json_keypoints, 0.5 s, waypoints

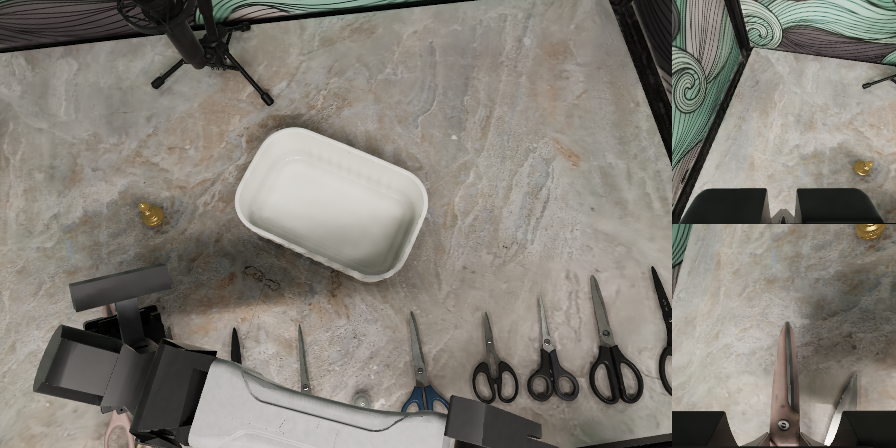R 211 251 61, 36 49 -80, 23 -87 -43, 23. L 329 372 215, 73 16 -67, 21 -98 -1, 0. Camera 139 6 735, 33 -5 -94, -14 -99 0
{"right": {"points": [167.8, 192.8, 156.6, 206.2, 269.9, 70.3, 216.2, 232.2, 51.9]}, "left": {"points": [241.7, 352.4, 295.5, 330.9, 361.9, 215.2, 326.7, 381.4, 215.4]}}

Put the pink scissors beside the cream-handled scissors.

{"right": {"points": [138.1, 241.0, 151.7, 187.7, 308.0, 64.8, 188.4, 290.9, 54.3]}, "left": {"points": [241.6, 352.5, 295.5, 330.9, 361.8, 215.2, 326.8, 381.4, 215.4]}}
